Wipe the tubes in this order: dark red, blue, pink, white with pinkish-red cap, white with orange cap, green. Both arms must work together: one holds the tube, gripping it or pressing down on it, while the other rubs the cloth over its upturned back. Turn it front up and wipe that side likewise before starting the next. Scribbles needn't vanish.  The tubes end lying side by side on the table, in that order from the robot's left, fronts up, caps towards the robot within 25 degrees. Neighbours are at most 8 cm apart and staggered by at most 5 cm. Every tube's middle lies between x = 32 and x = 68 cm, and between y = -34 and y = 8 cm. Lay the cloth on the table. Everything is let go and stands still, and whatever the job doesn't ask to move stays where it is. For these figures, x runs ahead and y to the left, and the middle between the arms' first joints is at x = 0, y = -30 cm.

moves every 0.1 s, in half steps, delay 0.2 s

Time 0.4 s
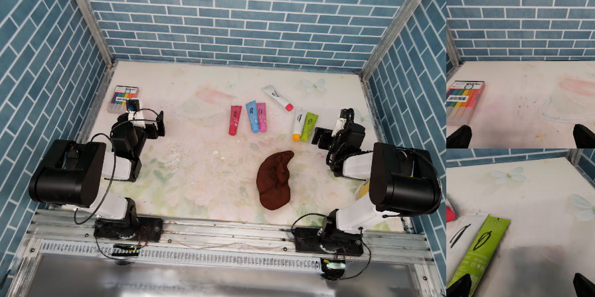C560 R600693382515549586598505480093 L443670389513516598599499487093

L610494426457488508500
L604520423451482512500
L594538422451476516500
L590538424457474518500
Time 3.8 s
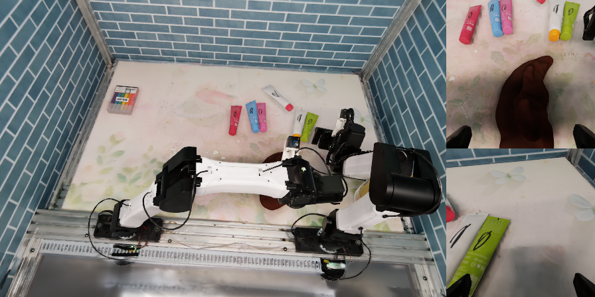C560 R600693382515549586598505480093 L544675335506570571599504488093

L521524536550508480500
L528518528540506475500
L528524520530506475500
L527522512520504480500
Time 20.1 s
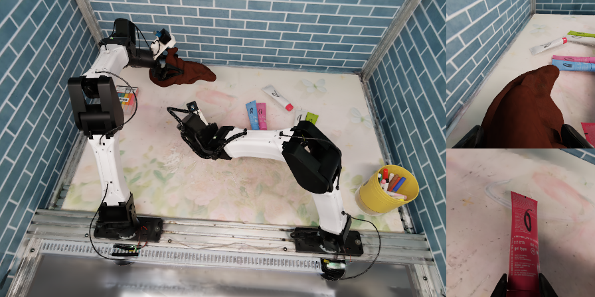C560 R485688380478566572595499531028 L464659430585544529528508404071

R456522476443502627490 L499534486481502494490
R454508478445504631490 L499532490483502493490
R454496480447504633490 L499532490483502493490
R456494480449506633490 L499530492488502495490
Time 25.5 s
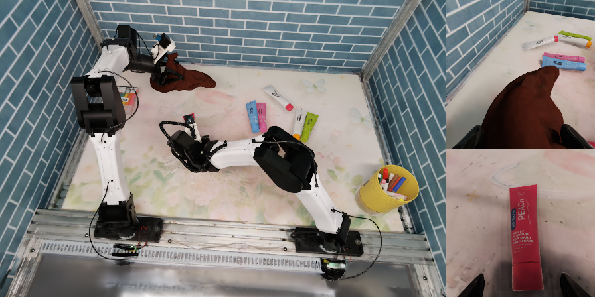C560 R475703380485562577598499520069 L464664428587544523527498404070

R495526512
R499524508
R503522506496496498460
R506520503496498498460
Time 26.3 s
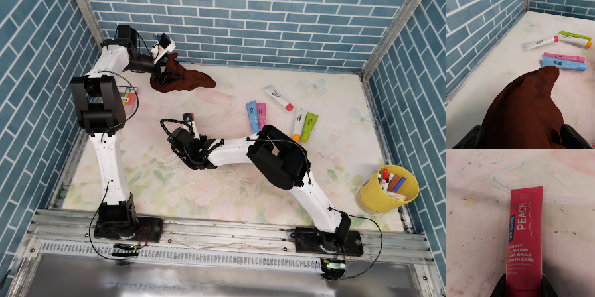C560 R473705383482561577598500522028 L464664428587544523527498404070

R521460492494494497483
R531428485494488497490
R542402474494482499490 L510498477
R546382474496480502490 L518496452
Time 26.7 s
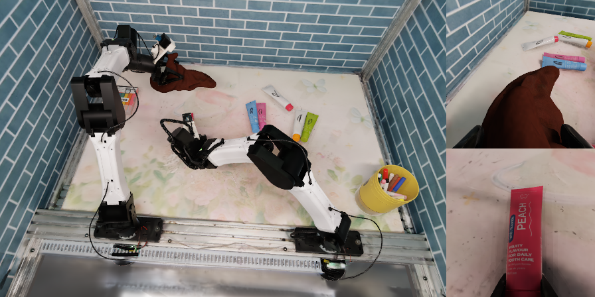C560 R474704382482563576597498525028 L464664428587544523527498404070

R538398481498482504490 L534490409
R531428483498484502490 L544466384
R523468488498490500490 L556462375512500499490
R519494490496494498490 L558474381516500499490
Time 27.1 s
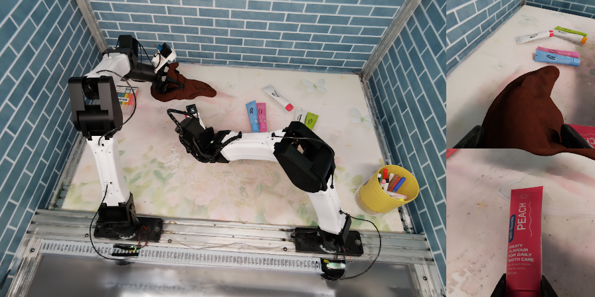C560 R478688379475563574594500533028 L466669416586546521528492404070

R516498497 L541514416512498499490
R512490501 L526544450508496499490
R510488503 L513544485508496499490
R512488503 L506532497508496499490
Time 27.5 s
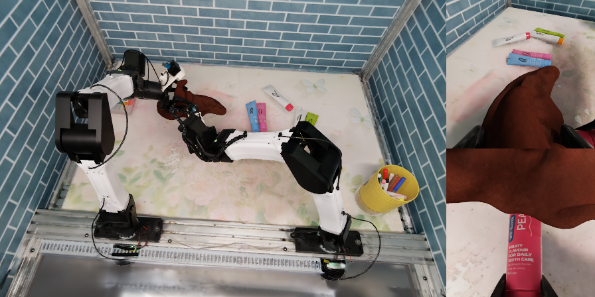C560 R479689377474565572594498535028 L474670398587545521526495403070

R507476507504500506490 L496514520508496499490
R503472510505500508490 L489510533
R497474506507500507490 L484516550
R492476505506500505490 L477522562
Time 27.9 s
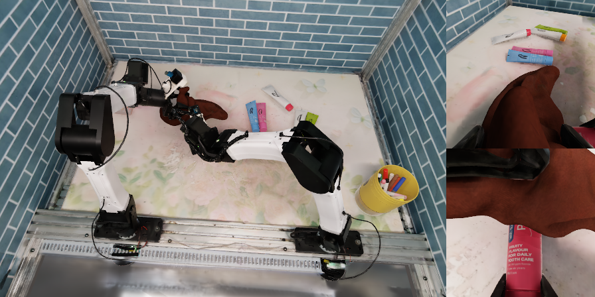C560 R482690377475567570593497536028 L475673399587543523527497404070

R488480503504500506490 L476516544
R492484505504500506490 L482508520
R492488505 L498500478
R494490504 L510496453
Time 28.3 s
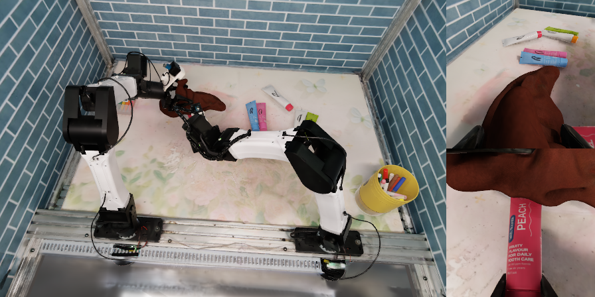C560 R482688377474566571593499535028 L472673408587542525528499404070

R496492502 L516496434
R496492504 L521494422494500503490
R498492504 L517506444492500503490
R500494504 L513520469490502503490
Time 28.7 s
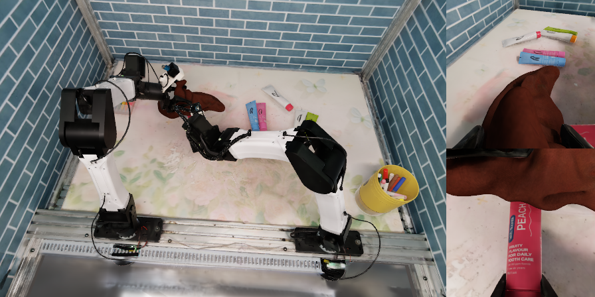C560 R481688377473566571593499536028 L472671403587542527529502404069

R500496504 L497532508490500501490
R500496502 L487538535488500501490
R498496502 L475532564488494503490
R496498498 L465526581490488505490
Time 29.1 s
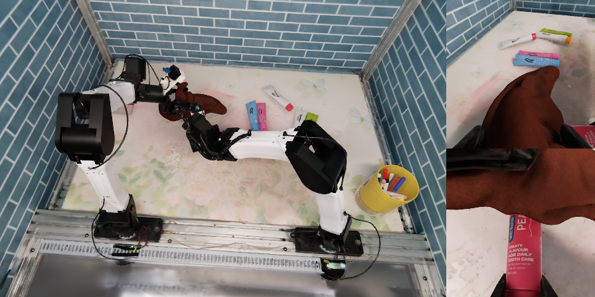C560 R482688378474565572594499535028 L474671403588541525527501404069

R496498496 L455496584493472507490
R498502496 L453470586495460506490
R501508494 L457450582492454505490
R503518492495500492490 L461436586496452502490
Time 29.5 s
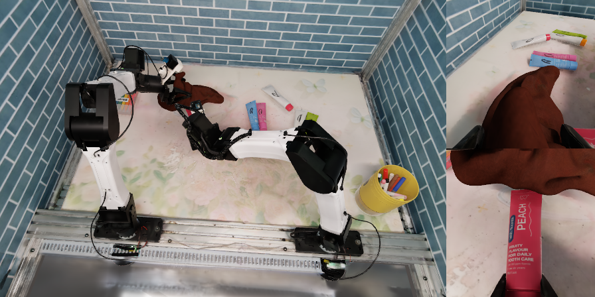C560 R481685379472562573594501535028 L469670417585543531535499406069

R505526490493498491490 L470446567498462500490
R505528490493498491490 L476462546498470500490
R507526493493500491490 L484482523498482498490
R506524496493500493490 L487488515498488500490
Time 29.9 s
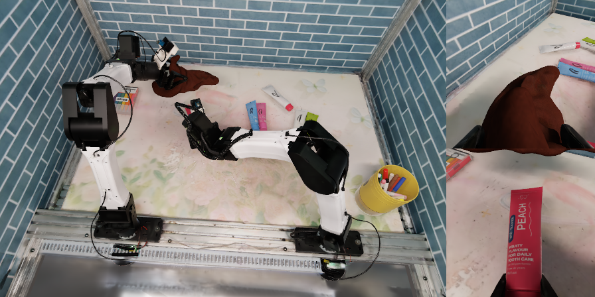C560 R481684379472561574594501535028 L465663427577544545551499414069

R504520498496500494490 L491486511502492500490
R500516498 L493486509504494500490
R498512500 L493488507504494500490
R498512500 L495488506
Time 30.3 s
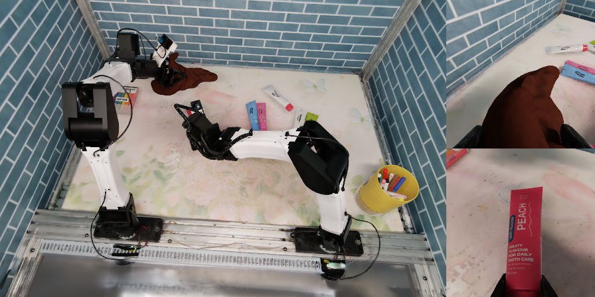C560 R482685378473563573594499535028 L465663428576545547554497416069

R498508500 L494490504
R498504500 L496492502
L496494498
L498494496
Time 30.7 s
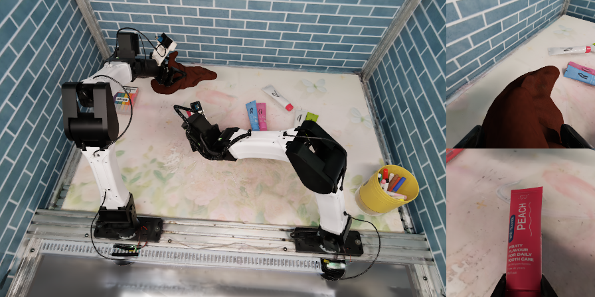C560 R482687378474564572594499535028 L464662429575545549556498417069

L499496494
L502494496
L502492496
L502492498
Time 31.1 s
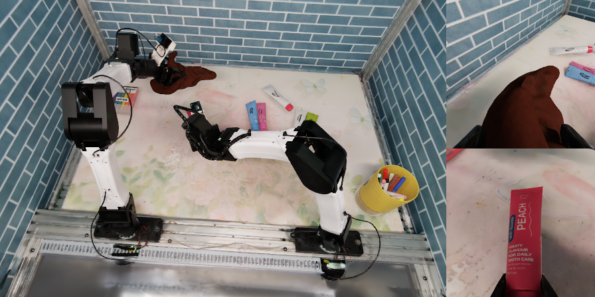C560 R482687378474564572594499535028 L464663429575545549556498417069

L502496498
hold
hold
hold
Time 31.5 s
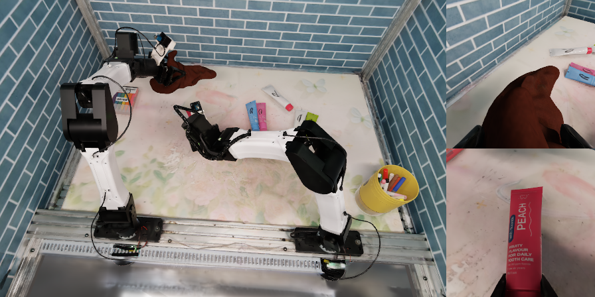C560 R482687378474564572594499535028 L464661429575544550556499417069

R486502499
R472506500500504502490
R442514499502510502490
R426524498502516500490
R411534496504522498490
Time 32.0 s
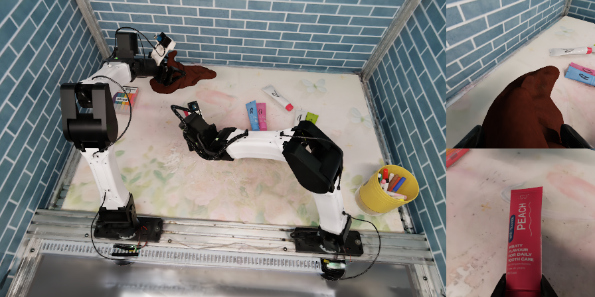C560 R476687378473563573594500535028 L464662429575544550556499417069

R411542496504526496490
R420550499503528494490
R432558500503530492490
R462562501501526490490
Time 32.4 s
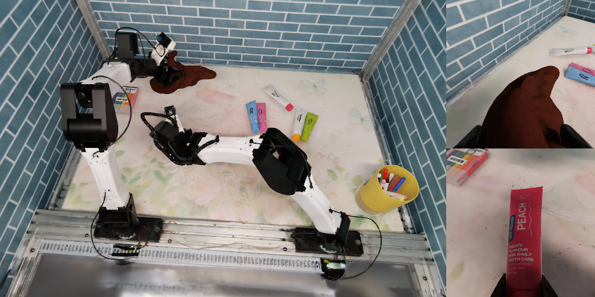C560 R455692378475560576596503529028 L464662429575544550556499417069

R488566501501524488490
R516560503499518486490
R527550506501514488490
R531534505501510490490
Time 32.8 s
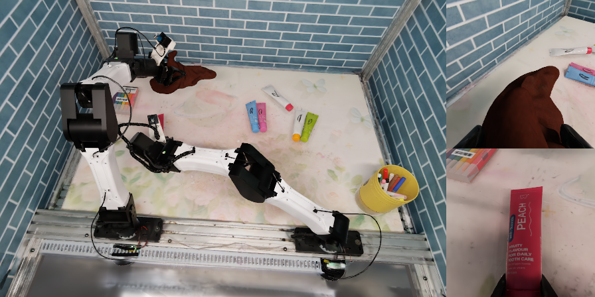C560 R445701377481560578598503521028 L464662429575544550556499417069

R525524506503508492490
R525522506501508492490
R523522506501506492490
R525522506501506492531
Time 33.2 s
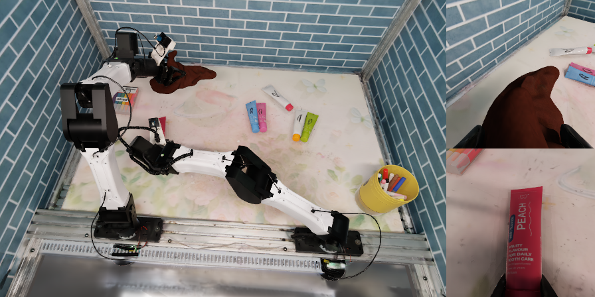C560 R445703377483560578598502519028 L464662429575544550556499417069

R522522504501506492531
R524524504501506490523
R526526502499506490500
R524528500499504490500
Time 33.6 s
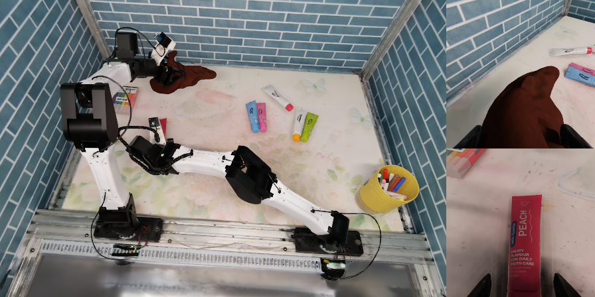C560 R445703378484559579598503518057 L464662429575544550556499417069

R518524500497502492500
R510510503
R506504501
R504506500
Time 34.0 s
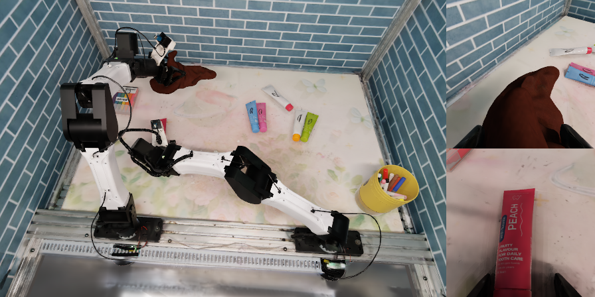C560 R447705377486559580599500517058 L464662429575544550556499417069

R504506500
R504506500
R504506498
R504504498
R502504498
R504504498
R502504498
R502504496
R502504496
R502504498
R504504498
R502504498
R502504498
R502504498
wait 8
R500486498502498498500
R498468498504496498500
R494430501508490499500
R490392505514486501500
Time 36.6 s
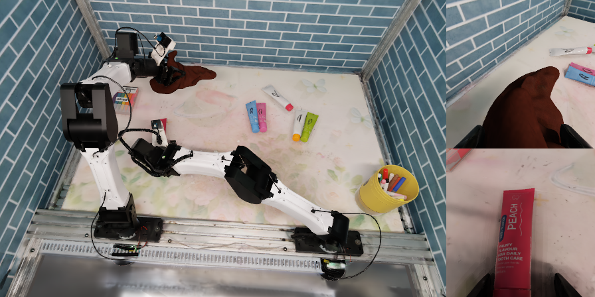C560 R448705377486559579599500517058 L464662429575544550556499417068

R489364509519484506500
R481338516523486516500
R504344524522494522500
R529358532520502528500
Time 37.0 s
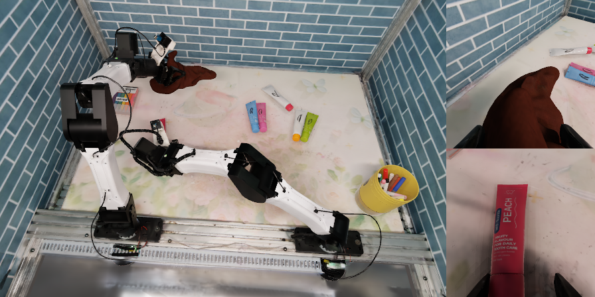C560 R452701375487562577596489525058 L464662429575544550556499417068

R571388536516510527500
R598408546514516527500
R613414551514520527500
R611412553515520531500
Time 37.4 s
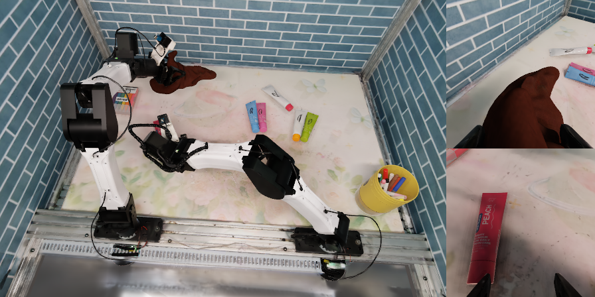C560 R466695375489563577596487524058 L464662429575544550556499417068

R607410551517520533500
R605412549517518533500
R607416549518518525485
R609422551519518516485
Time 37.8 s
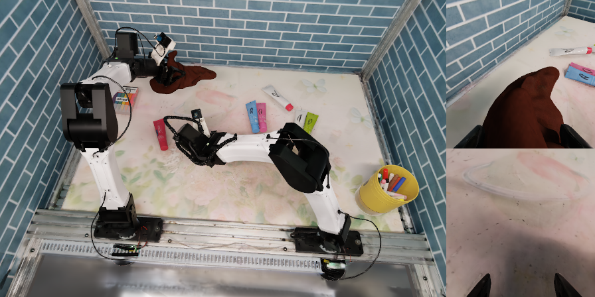C560 R492694378498566575598487514058 L464662429575544550556499417068

R611432553520516498491
R615444552519514484500
R611462551520514472500
R611474549519514462500
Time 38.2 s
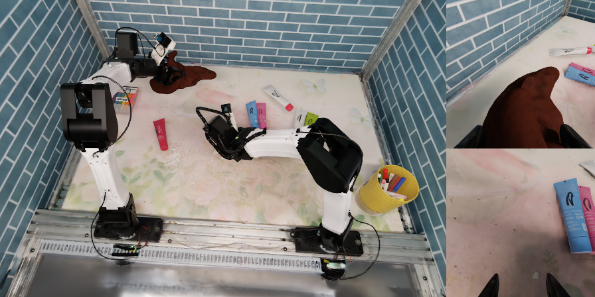C560 R515693381508567573598481506043 L464662429575544550556499417068

R582476545521512464500
R556472543523508468500
R522466542524506480500
R503466538523504490500
